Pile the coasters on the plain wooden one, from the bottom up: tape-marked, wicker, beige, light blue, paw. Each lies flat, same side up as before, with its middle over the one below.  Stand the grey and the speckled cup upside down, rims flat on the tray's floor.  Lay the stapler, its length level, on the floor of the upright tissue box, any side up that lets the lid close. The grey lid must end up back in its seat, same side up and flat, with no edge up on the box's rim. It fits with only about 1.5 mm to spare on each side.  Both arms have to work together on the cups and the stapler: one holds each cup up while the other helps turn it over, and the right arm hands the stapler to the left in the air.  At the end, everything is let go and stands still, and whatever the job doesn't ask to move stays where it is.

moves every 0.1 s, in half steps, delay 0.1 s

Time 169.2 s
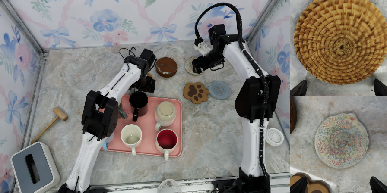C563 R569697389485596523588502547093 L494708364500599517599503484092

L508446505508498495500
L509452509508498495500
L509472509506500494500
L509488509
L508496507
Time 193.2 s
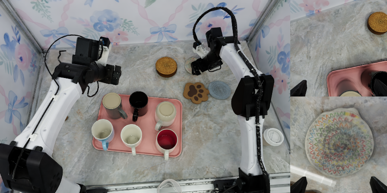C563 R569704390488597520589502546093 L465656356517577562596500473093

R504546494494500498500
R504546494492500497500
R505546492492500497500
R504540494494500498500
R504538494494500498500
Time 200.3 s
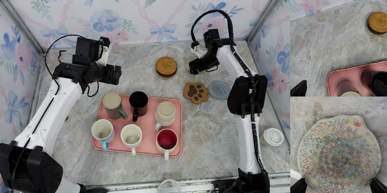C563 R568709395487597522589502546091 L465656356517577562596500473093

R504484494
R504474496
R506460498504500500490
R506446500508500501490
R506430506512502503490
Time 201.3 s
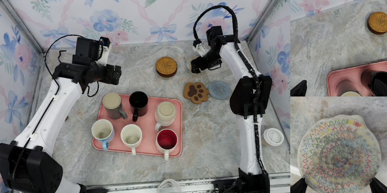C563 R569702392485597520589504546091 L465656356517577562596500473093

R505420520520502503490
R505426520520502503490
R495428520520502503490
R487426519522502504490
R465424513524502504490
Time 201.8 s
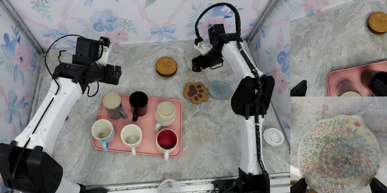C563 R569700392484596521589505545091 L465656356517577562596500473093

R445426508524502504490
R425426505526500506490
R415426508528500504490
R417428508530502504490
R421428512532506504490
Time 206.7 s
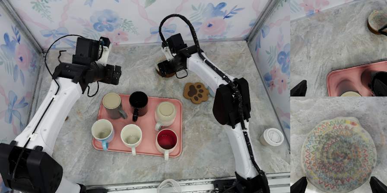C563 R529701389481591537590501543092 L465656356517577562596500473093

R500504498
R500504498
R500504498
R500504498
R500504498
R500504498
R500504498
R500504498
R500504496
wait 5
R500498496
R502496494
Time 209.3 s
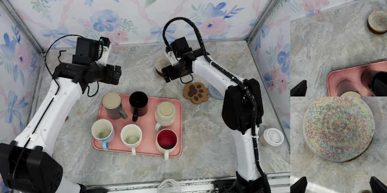C563 R533698379483593533590501543092 L465656356517577562596500473093

R578458474496492496500
R615456458492488493500
R642454444492486493500
R651452441492484493500
R647456439494482494500
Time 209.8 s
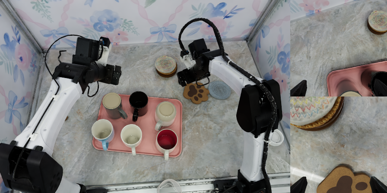C563 R558697370487596523590502543092 L465656356517577562596500473093

R641464436492478493500
R639472432490476493500
R639476432486474493500
R615484440486476493500
R590492446486476493500
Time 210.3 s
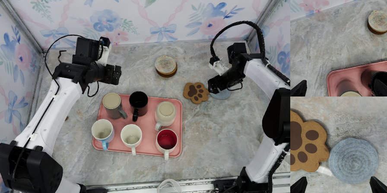C563 R587696360490598515589502546092 L465656356517577562596500473093

R543498459492478495500
R510500473496480498500
R493494485500484498500
R492484495502488498500
R492480499504492498500
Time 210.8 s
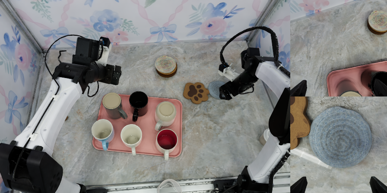C563 R596699354491599508585504553092 L465656356517577562596500473093

R492480499504494500500
R492480499504494500500
R492480499504494500500
R492480497504494500500
R494482498
R496490498
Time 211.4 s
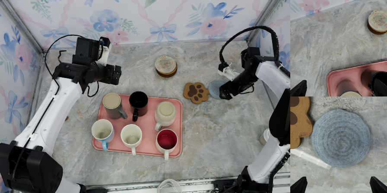C563 R595697354491599510584502555092 L465656356517577562596500473093

R498498496
R498504496
R498504496
R500504498
hold
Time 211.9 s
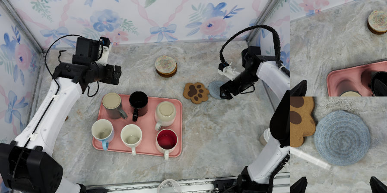C563 R595696354490599510583503555092 L465656356517577562596500473093

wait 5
R502508500
R504512500
R508524503496498498500
R511534509
R513546511496496496500
R515554511496496496500
R515552509
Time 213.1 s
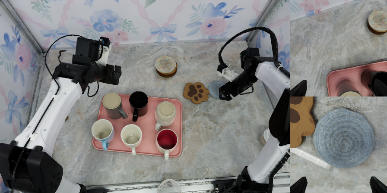C563 R595700354490599508582503557092 L465656356517577562596500473093

R514548507
R514538507
R514532507
R514526507
R514524505
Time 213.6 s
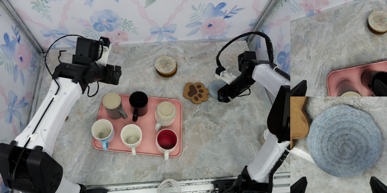C563 R595705354490599508581503558092 L465656356517577562596500473093

R512526503
R512530501
R512532501
R512532501
R512530503
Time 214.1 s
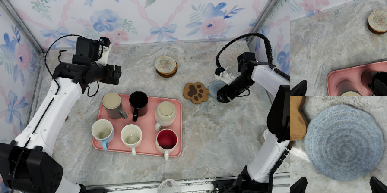C563 R595706354490599508581503558092 L465656356517577562596500473093

R512530503
R512528503
R512526501
R512522501
R512520501
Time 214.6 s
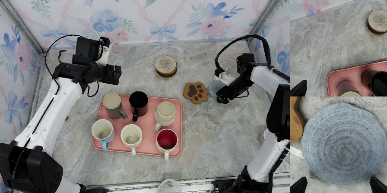C563 R595708355490599508581503558092 L465656356517577562596500473093

R512520501
R512520501
R512518501
R508510501
R508508501
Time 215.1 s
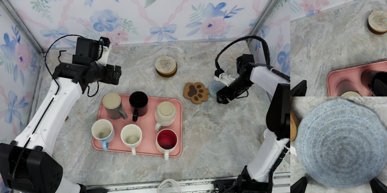C563 R596709355490599508582503558092 L465656356517577562596500473093

R508508501
R508506501
R508506501
R506504502
R506500504
R504500506
R504498506
R499498508
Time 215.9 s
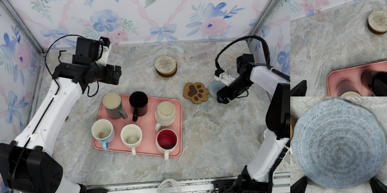C563 R597710355492599508581502558092 L465656356517577562596500473093

R497498510
R493498512502502502500
R491498511
R489498513
R487498517
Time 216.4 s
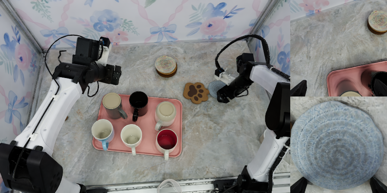C563 R597710356492599508582502558093 L465656356517577562596500473093

R485498519
R485498519
R485498517
R485498515504500504500
R485498513
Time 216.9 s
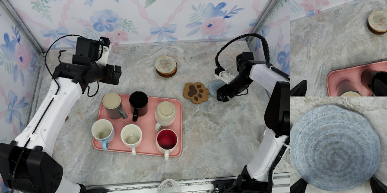C563 R597710357492599508582502557093 L465656356517577562596500473093

R485498511
R485498511
R485498511
R485498511
R485498511
R485498511
R485498513
R485498511504500504495
R485498511504500504495
R485498511504500504495
R485498511504500502495
R487498509502500502495
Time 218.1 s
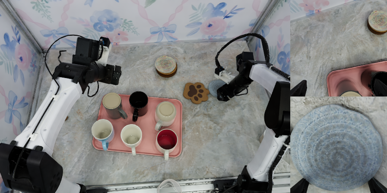C563 R597710358492599508582502557087 L465656356517577562596500473093

R487498509502500502495
R489498507502500502495
R492498503502500502495
R496498502
hold
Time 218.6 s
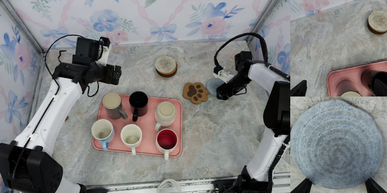C563 R595710359491599509582502557078 L465656356517577562596500473093

hold
hold
hold
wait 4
R500500496
R502500496
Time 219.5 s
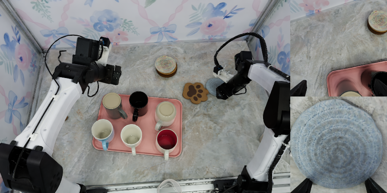C563 R595710360490599510582502557078 L465656356517577562596500473093

R502500496
R502500496
R502500496
R502500496
R500500496
R500500496
R500500496
R500500496
R500500496
R500500496
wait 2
R502498498
hold
R502498498500500500515
R502498498500500500515
R502498500500500500509
hold
R504498502
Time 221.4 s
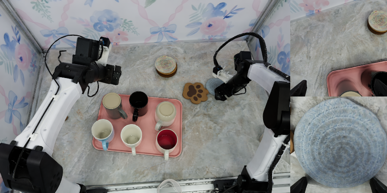C563 R594709359490599509582503557092 L465656356517577562596500473093

R504498502
R502498502
R502498502500502498500
R498498502500506498500
R496498502502510498500
R496498502502514498500
R496498500500516498500
R496498500500516498500
R496498498500512498500
R496498498500510498500
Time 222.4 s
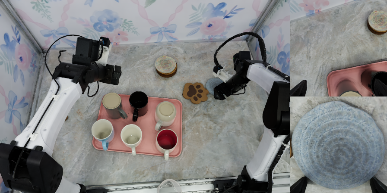C563 R594710359491599510585503552092 L465656356517577562596500473093

R496498496500506500500
R496498496
R496498498
R494498502
R494498506
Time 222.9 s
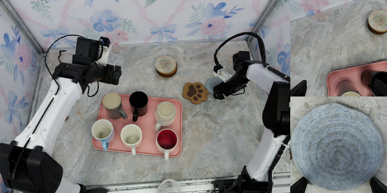C563 R594710360491599511587502550092 L465656356517577562596500473093

R491498509502500500500
R489498515
R489498517504500502500
R488498521
R488498521
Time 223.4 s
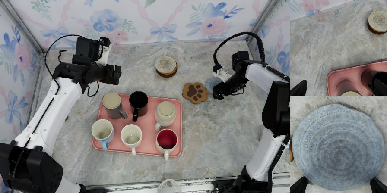C563 R593710360492599510587502549093 L465656356517577562596500473093

R488498523
R490500521506498502500
R492498522506498502500
R494500522506498502500
R494500522506498502500
R494498522506498502500
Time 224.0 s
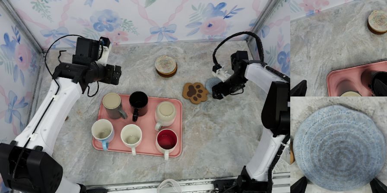C563 R592710360492599510587502549093 L465656356517577562596500473093

R495498516
R495500510
R498500506
hold
hold
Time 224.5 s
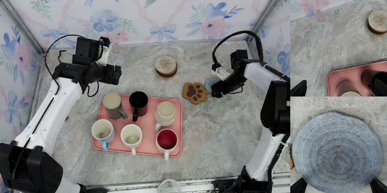C563 R592710362491599512587502549093 L465656356517577562596500473093

R500500500500500500495
R500500500500500500495
R500500500500500500495
R500500500500500500495
R500500500500500500495
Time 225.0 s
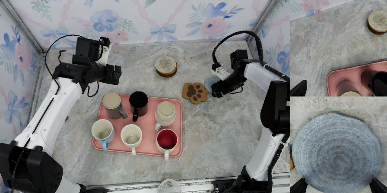C563 R592710362491599513587502549091 L465656356517577562596500473093

R500500500500500500508
hold
hold
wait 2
R500496500500500500490
R500492500
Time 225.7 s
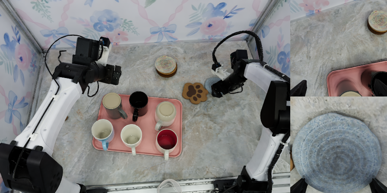C563 R592710362491599513587502549090 L465656356517577562596500473093

R500482500
R500472500
R496456500502502502490
R490444499
R476428502508502505490
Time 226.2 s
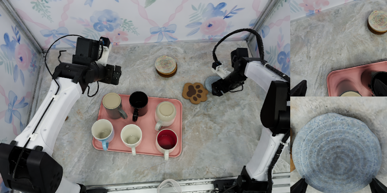C563 R591707363490599513587503549090 L465656356517577562596500473093

R463414507512504505490
R437406517518506507490
R418400528520508507490
R401404537521508510490
R395410538521510510490
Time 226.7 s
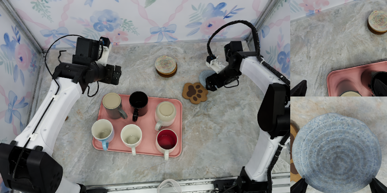C563 R580698367487598518587502550090 L465656356517577562596500473093

R395418538521512512490
R397428541519514509490
R399448541515516509490
R403472543514516507490
R407500541510516503490
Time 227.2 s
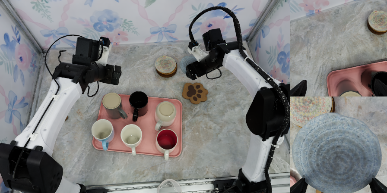C563 R555685376480593531587502550090 L465656356517577562596500473093

R409510543510516503490
R414506550512516501490
R420500552514514503490
R446500550512514501490
R471506542508514499490
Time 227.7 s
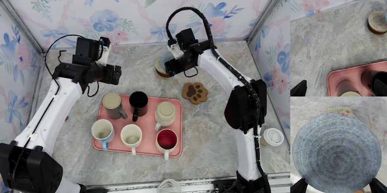C563 R533689382478591534588503548090 L465656356517577562596500473093

R494512534502512496490
R506514527500510494490
R512512521500510494490
R515510517502508494490
R515504515502508496490
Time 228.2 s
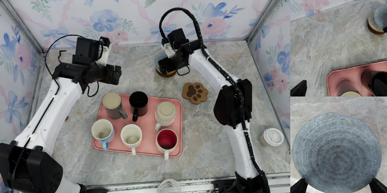C563 R528694387479592534589503546090 L465656356517577562596500473093

R513496515504508496490
R513492515506508496490
R515488513506506496490
R515488513506506498490
R515488513506506498490
R513488513506506498490
R511488511506506498490
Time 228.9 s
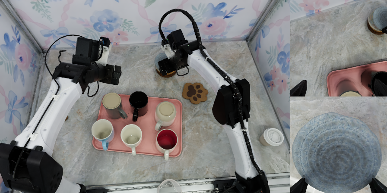C563 R528696387480592534589503545090 L465656356517577562596500473093

R507488511504504498490
R506488506
R504490506
R504490504
R502490504
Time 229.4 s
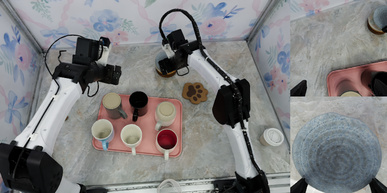C563 R529696388482592535590501544090 L465656356517577562596500473093

R502492502
R500492502
R498496500
R498496498
hold
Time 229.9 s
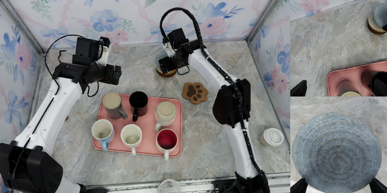C563 R529694389481591536590501544090 L465656356517577562596500473093

R500504496
R500504496
R500504496
hold
hold
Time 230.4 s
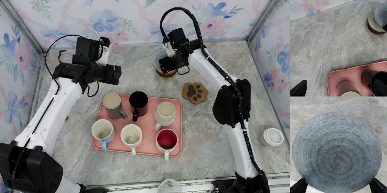C563 R529694389481591536590501544090 L465656356517577562596500473093

R500504498
R500506498
R500512498
R500516498
R500518500
R498514504
R498514506
R498514506
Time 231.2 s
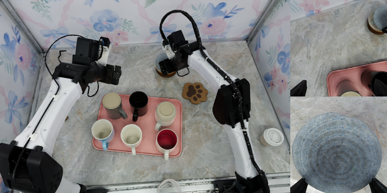C563 R530698388482592534590501544090 L465656356517577562596500473093

R498508506
R495502508506500502490
R498500506
R498500504
R498500502502500500514
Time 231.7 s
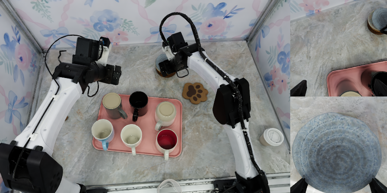C563 R529699388482592536590501544090 L465656356517577562596500473093

hold
hold
hold
hold
hold
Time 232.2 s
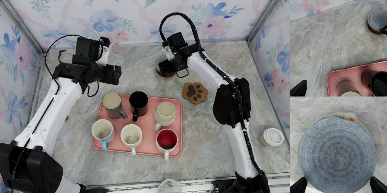C563 R529700388482592536590501544092 L465656356517577562596500473093

hold
hold
hold
hold
R502496496
R504496494
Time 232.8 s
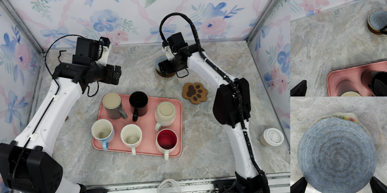C563 R529700389481591536590501544092 L465656356517577562596500473093

R507490486
R507474482
R509456481506500504500
R509442481508500505500
R509436481508500505500
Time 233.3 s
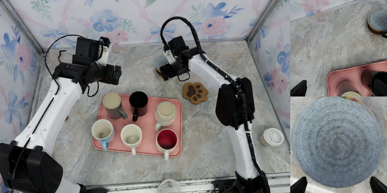C563 R532700383483593533590501544092 L465656356517577562596500473093

R510436479506500502500
R509446481
R507460482
R509476483500508500500
R509488483496516500500
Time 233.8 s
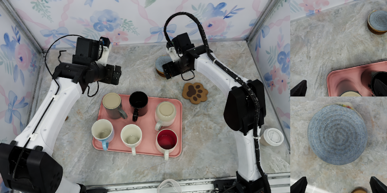C563 R533692381481591536590501543092 L465656356517577562596500473093

R518494473492538501500
R525494462488556503500
R532494440484570503500
R539492429484578503500
R546494419482584503500
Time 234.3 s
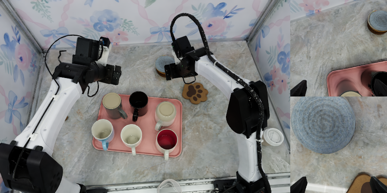C563 R538693373491594534599504513092 L465656356517577562596500473093

R554496416482588503500
R556498416482590501500
R556502414482590501500
R550502421482588499500
R545504427480586499500
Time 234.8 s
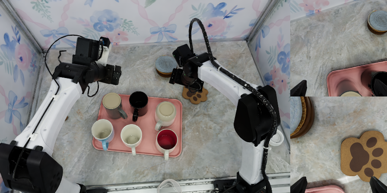C563 R546693359505597525592506461092 L465656356517577562596500473093

R536510443482574499500
R530518450484562497500
R523522464488540495500
R520526471490524493500
R516520477490512493500
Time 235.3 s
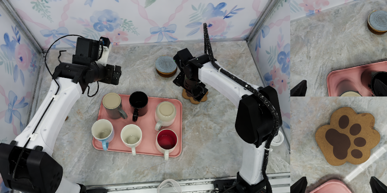C563 R549695353510598517573504432092 L465656356517577562596500473093

R513514485492506493500
R511508489494502494500
R511508489494502494500
R511508489494500494500
R511508487492500493500
